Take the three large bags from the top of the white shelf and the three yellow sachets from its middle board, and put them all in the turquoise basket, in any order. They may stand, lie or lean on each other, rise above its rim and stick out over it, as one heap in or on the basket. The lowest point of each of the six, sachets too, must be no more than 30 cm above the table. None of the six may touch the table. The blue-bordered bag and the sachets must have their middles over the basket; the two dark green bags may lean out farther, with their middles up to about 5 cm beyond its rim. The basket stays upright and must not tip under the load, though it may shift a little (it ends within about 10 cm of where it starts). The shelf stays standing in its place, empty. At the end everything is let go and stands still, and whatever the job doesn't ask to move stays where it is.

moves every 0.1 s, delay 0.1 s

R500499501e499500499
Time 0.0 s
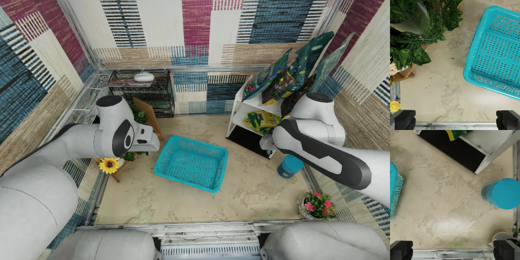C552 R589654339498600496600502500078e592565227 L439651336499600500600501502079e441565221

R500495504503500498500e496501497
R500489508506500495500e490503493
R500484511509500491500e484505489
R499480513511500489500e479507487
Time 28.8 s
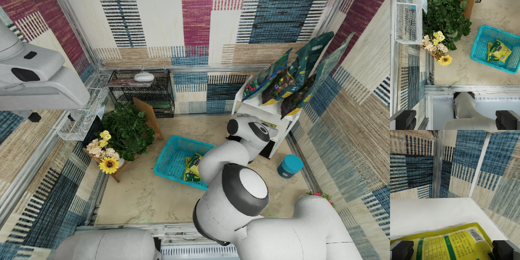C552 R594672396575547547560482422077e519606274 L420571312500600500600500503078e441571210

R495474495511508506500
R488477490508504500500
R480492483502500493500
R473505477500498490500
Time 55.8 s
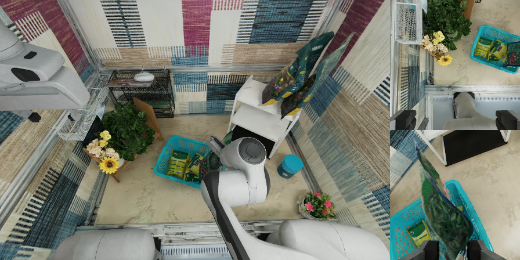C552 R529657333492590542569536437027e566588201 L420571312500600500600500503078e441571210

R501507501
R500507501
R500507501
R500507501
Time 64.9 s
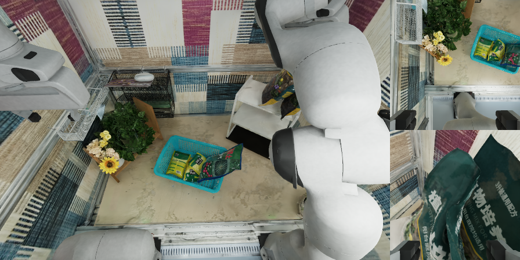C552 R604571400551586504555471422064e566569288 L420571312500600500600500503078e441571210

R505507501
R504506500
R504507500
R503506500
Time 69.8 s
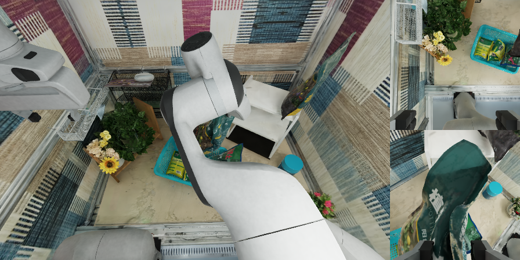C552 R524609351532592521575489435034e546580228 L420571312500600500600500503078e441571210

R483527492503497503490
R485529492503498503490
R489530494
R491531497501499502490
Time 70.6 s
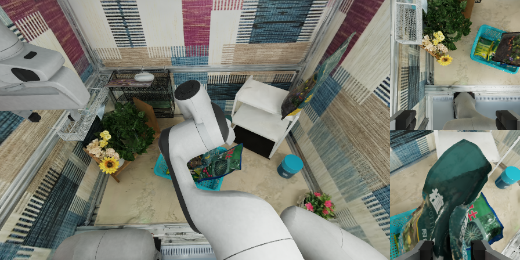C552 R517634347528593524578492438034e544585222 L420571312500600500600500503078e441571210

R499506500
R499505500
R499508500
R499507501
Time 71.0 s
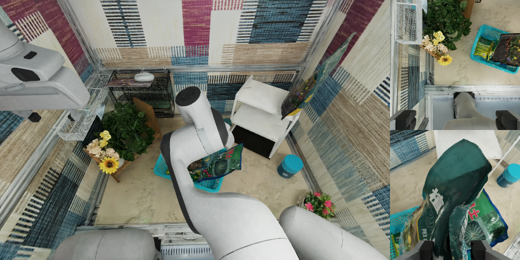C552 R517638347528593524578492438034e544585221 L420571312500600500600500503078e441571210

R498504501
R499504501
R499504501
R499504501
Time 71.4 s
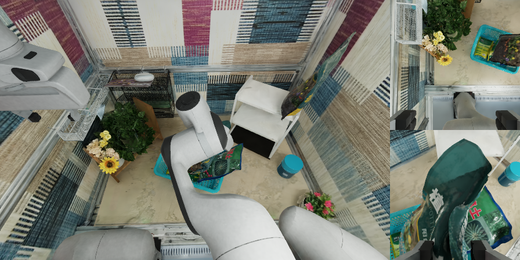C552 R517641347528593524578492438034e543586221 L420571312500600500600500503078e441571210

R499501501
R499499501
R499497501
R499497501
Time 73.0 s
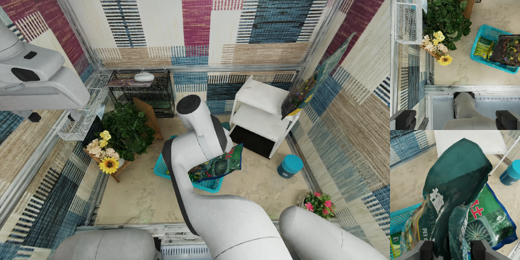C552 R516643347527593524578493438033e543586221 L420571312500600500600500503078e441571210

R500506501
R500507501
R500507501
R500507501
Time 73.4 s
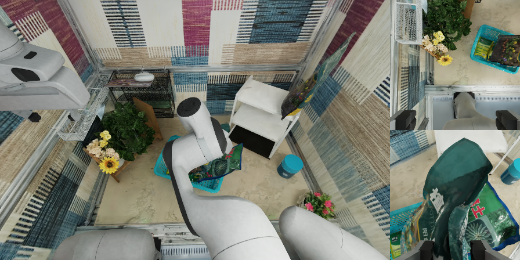C552 R517646346527593524578493438033e543586221 L420571312500600500600500503078e441571210

R500507502
R500507502
R500507502
R500508501
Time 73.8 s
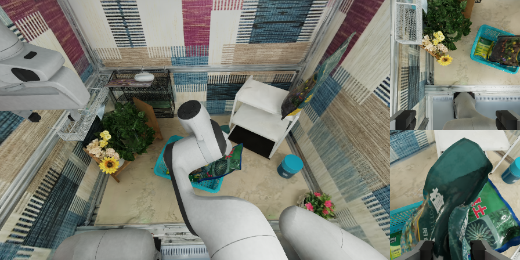C552 R517648347527593524578493438033e542587221 L420571312500600500600500503078e441571210

R500508501
R500509501
R500510501
R500511500
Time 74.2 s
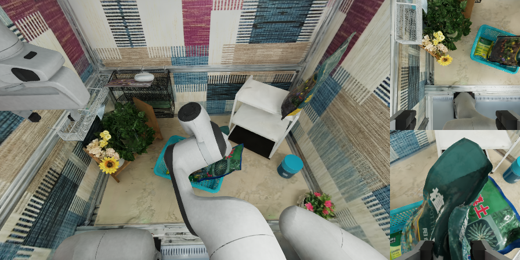C552 R516650347527593525578494438033e542587221 L420571312500600500600500503078e441571210

R501511500
R501512500
R502512500
R502512500
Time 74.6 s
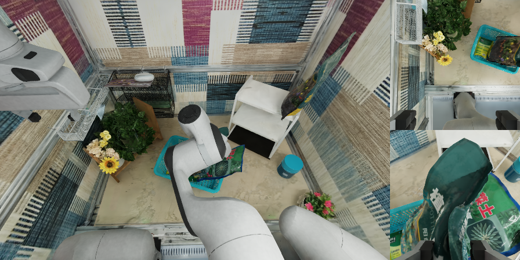C552 R516652347527593525578494438033e542587221 L420571312500600500600500503078e441571210

R500500500500500500490
R500500500
hold
hold
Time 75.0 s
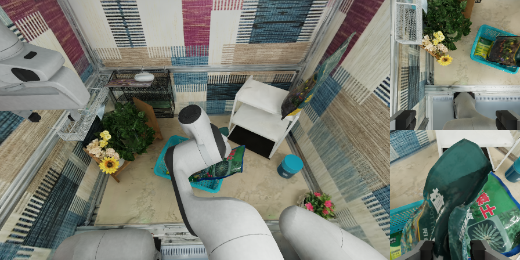C552 R516651347526593525578495438033e542587221 L420571312500600500600500503078e441571210

R500501500500500500534
R500501500500500500534
R500501500500500500533
R501503499499500500513
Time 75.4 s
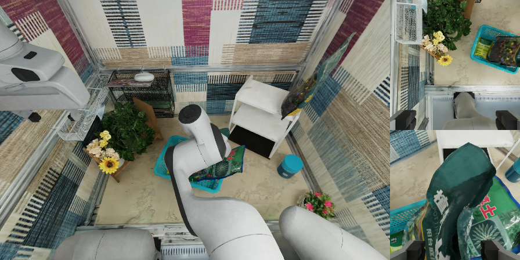C552 R516651347526593526578495438069e542587221 L420571312500600500600500503078e441571210

R500503499
hold
hold
hold
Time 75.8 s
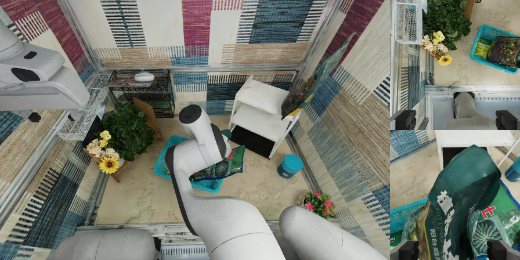C552 R516652347526593525578495438066e542587221 L420571312500600500600500503078e441571210

hold
R496487497
R492473493
R490460490
R492460490
R497459494
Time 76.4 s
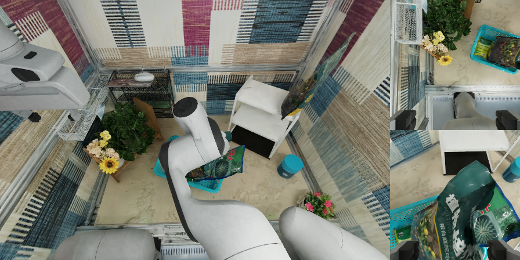C552 R512639344526593525579495438066e544586220 L420571312500600500600500503078e441571210

R500455497
R502450498
R502450499
R501471499
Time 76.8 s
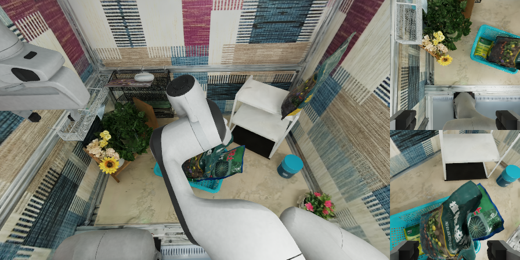C552 R512620343526593526578496438066e546584220 L420571312500600500600500503078e441571210

R501491500
R502504500
R502501500
R502498500
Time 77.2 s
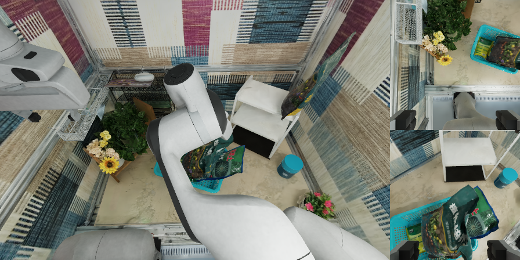C552 R512618343526593525578495438066e546583221 L420571312500600500600500503078e441571210

R502498500
hold
hold
hold
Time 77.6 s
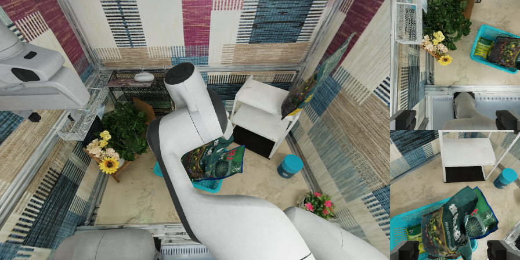C552 R512618343526593525578495438066e546583221 L420571312500600500600500503078e441571210

hold
R504489504e502497503
R516460515500498504500e508486512
R539423530500498509500e520471526
R572395543500499512500e533459540
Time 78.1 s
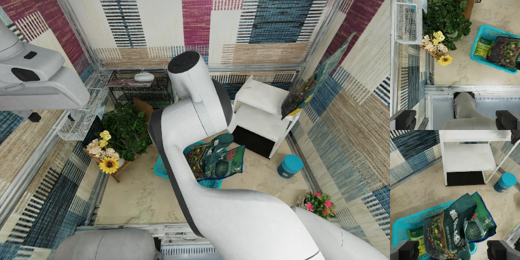C552 R519602349521594527580500439066e550579226 L420571312500600500600500503078e441571210

R606388546501501511500e542456548
R631397539502504509500e546463547
R645416525501507507500e547471543
R642440512500508505500e544479539
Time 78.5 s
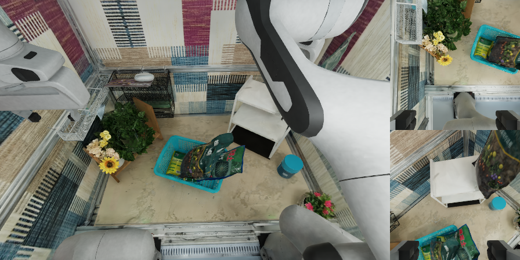C552 R572560366509595529574513434066e565565243 L420571312500600500600500503078e441571210

R616462502499507503500e537486530
R568481497499505500500e522493516
R520494498e508498506
R497501501
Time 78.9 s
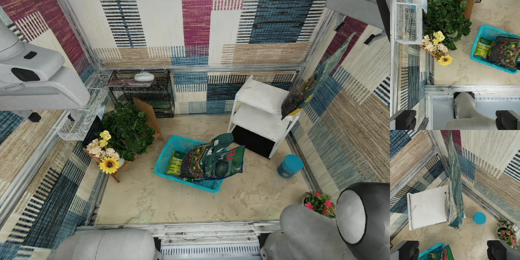C552 R605549366509596528569514429066e577560252 L420571312500600500600500503078e441571210

R496502501
R501502502
R501502502
R500501502
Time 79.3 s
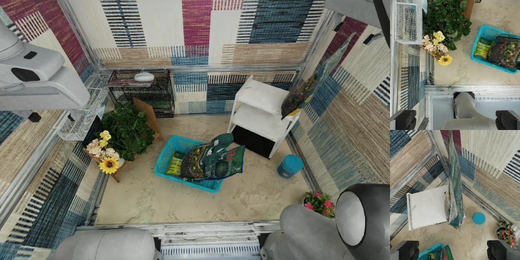C552 R605550366510596527569514429066e576560252 L420571312500600500600500503078e441571210

hold
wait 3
R511503510
R521505520
R528507527
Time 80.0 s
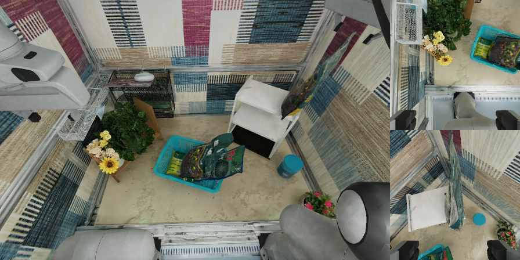C552 R608551370510596528569514429066e579560255 L420571312500600500600500503078e441571210

R527505525
R523507521
R520510520
R513509513
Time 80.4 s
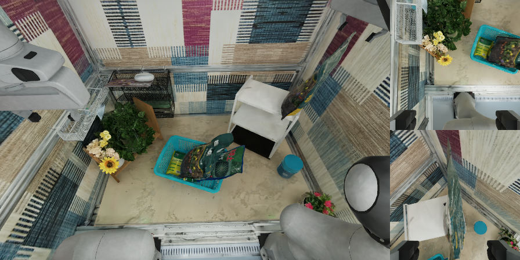C552 R618555379509596528569514429066e584559262 L420571312500600500600500503078e441571210

R507511508
R503513504
R504517506
R503512504
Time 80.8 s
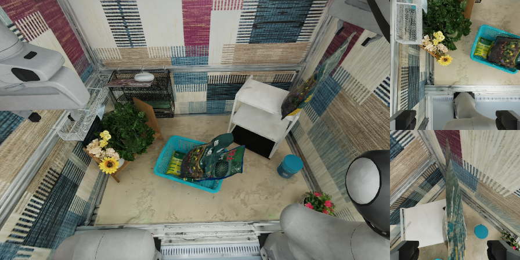C552 R621560383510596527569514429066e586559264 L420571312500600500600500503078e441571210

R502507501
R501507500
R501509502
R501508502
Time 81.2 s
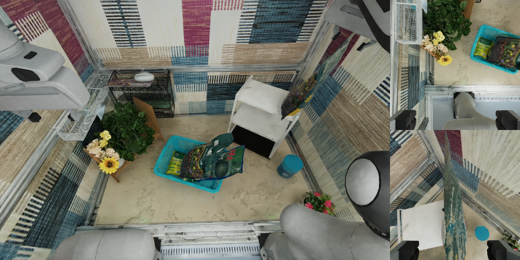C552 R621563384510596527569513429066e585559263 L420571312500600500600500503078e441571210

R501506501
R501507500
R501508501
R500505500
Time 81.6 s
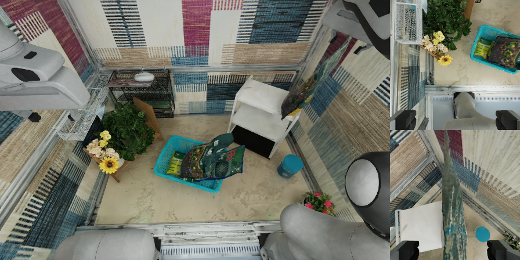C552 R621566385510596527569513429066e585559263 L420571312500600500600500503078e441571210

R500501499500500501460
R500499498500499501460
R500499498500500501460
R501500499500500500470
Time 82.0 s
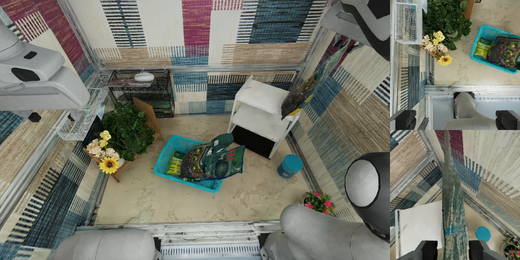C552 R621567385509596527569514429023e585559263 L420571312500600500600500503078e441571210

R500500499500500500478
R500500499500500500479
R500500499500500500479
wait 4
R493488500
R485476501
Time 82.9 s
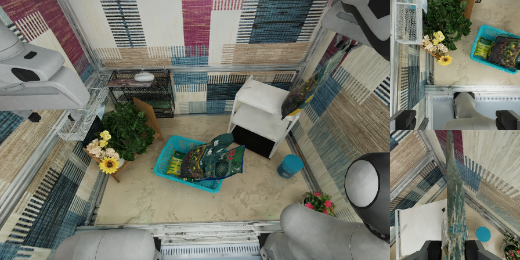C552 R621566384509596527569514429022e585559263 L420571312500600500600500503078e441571210

R475471497
R472476493502500501490
R470490486
R469494483502499501490
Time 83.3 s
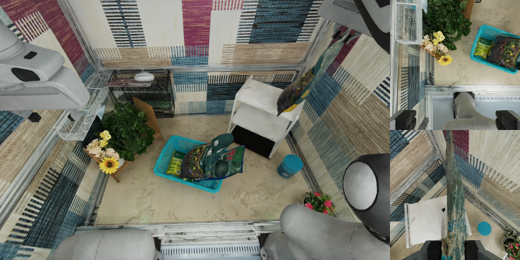C552 R610558381508596528569514429022e583559261 L420571312500600500600500503078e441571210

R468496482
R469496483502499502490
R470496483502499502490
R470496482503499502490
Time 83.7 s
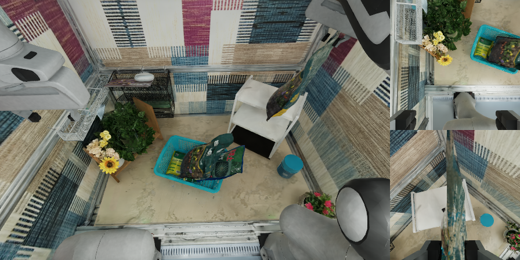C552 R597557373506596528571516431022e576560253 L420571312500600500600500503078e441571210

R470496481
R469496482502500502490
R470496483502499502490
R469495484502499502490
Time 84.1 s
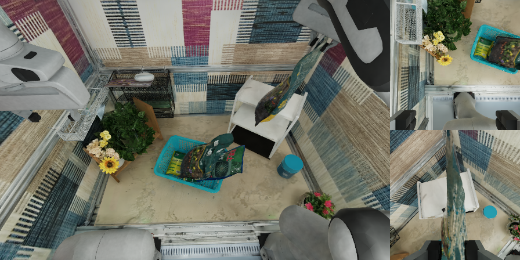C552 R584557365504595530571518432022e571562245 L420571312500600500600500503078e441571210

R469496483
R468498484502500502490
R468501486503499502490
R468503487503499502490
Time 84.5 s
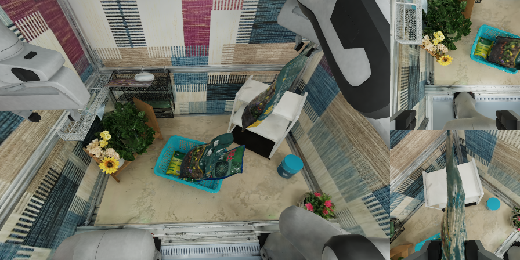C552 R571557358503595531572520433022e567565238 L420571312500600500600500503078e441571210

R467506490503499502490
R467508491503499503490
R469510494503499503490
R469512495503499502490
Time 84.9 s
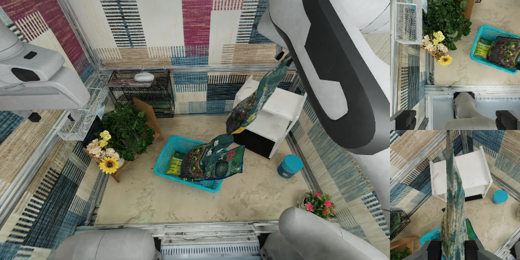C552 R558562354500594533573523435022e564568231 L420571312500600500600500503078e441571210

R469514498503498502490
R469515499504498503490
R471516499503499503490
R471516500503499503490
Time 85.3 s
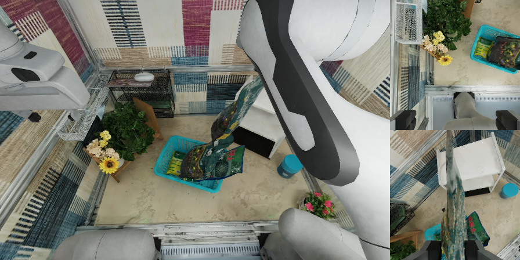C552 R546570352497593535574526438022e561571226 L420571312500600500600500503078e441571210

R470517500503499503490
R470516501504499503490
R470516500504499503490
R470516500503498503490
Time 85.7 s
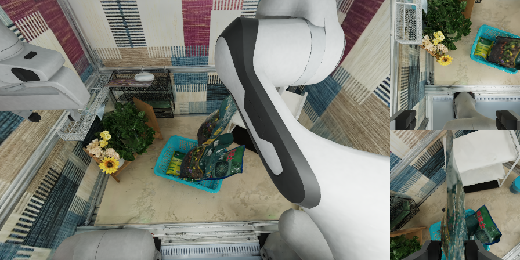C552 R533579352494592538574529440022e560574223 L420571312500600500600500503078e441571210

R470516500503498503490
R471516500503499503490
R469515500503499503490
R469515500503498503490
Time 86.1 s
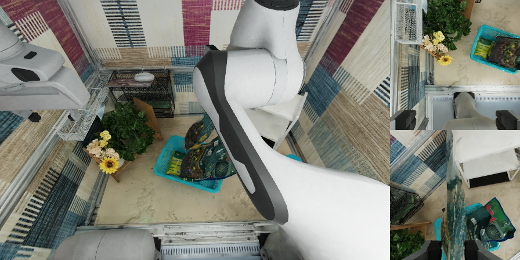C552 R521588352491592539575532442022e558576221 L420571312500600500600500503078e441571210

R470515500503498503490
R470515500503499504490
R470517500503499504490
R470517500504499503490
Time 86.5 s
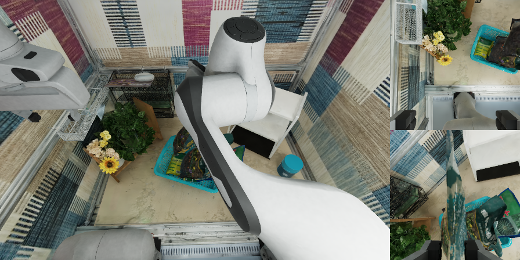C552 R510597351487590541575536445022e557577220 L420571312500600500600500503078e441571210

R473520500503499503490
R476521500503499503490
R481524500502499503490
R484526501502499502490
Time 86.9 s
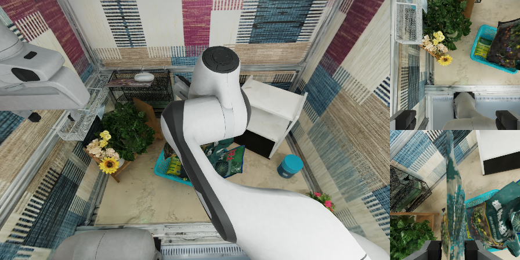C552 R501608351485589543576538447022e555578220 L420571312500600500600500503078e441571210

R488529500
R491529501502499502490
R495526501502500503490
R496521501502500503490
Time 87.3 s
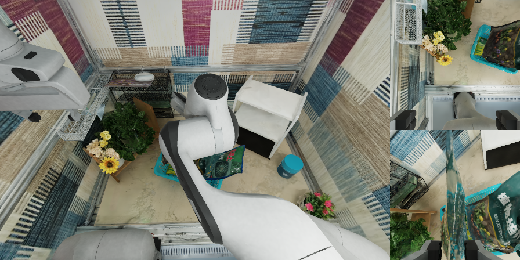C552 R498623351484589543576539447022e554579219 L420571312500600500600500503078e441571210

R496514501
R496505501
R497503501
R497503501
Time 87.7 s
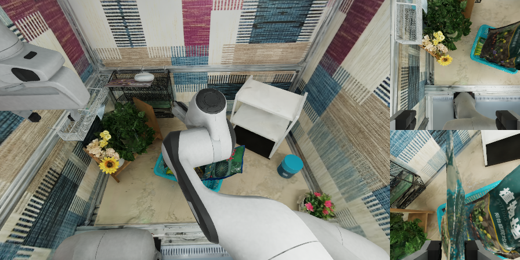C552 R498629351484589543575539447022e553579220 L420571312500600500600500503078e441571210

R496506501
R496504501
R496501501
R496501501
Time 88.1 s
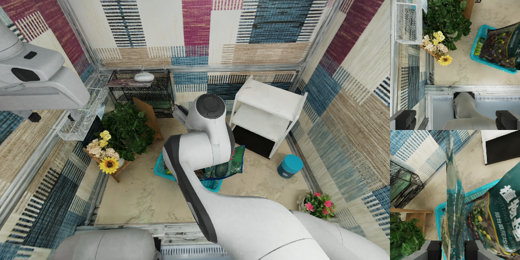C552 R498633351484589543575539447022e553579220 L420571312500600500600500503078e441571210

R496502501
R496501501
R496498502
R496495501
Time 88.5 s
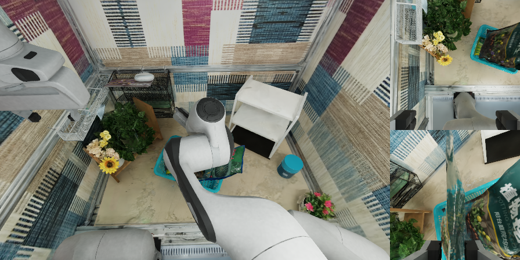C552 R498635351484589543575539447022e553579220 L420571312500600500600500503078e441571210

R496494501
R496494501
R496494501
R496494501
R497495500
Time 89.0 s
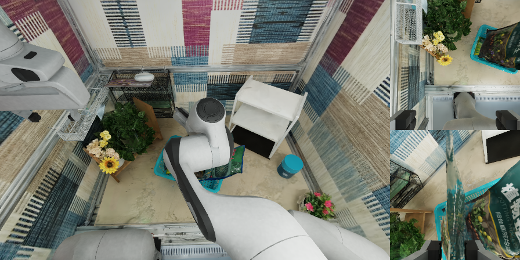C552 R498634351483588544575541448022e553579220 L420571312500600500600500503078e441571210

R499498500
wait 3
R500502500
R500505500
R500507500
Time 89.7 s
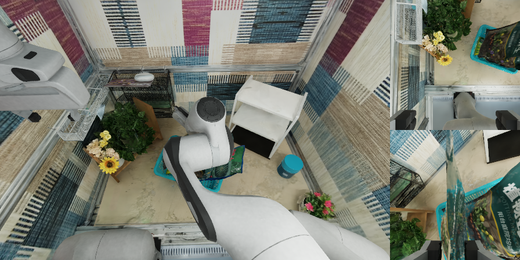C552 R497635351482588544575541448022e553579221 L420571312500600500600500503078e441571210

R499507500
R499507500
R500506501
R500507501
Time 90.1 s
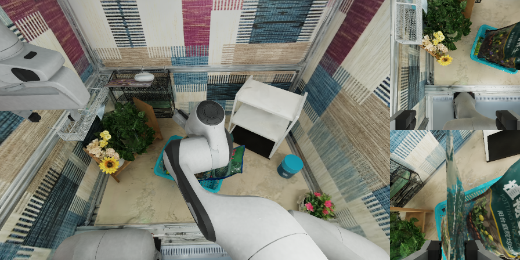C552 R497637351482588544575541448022e553579221 L420571312500600500600500503078e441571210

R500507501
R499507501
R500507501
R500507501
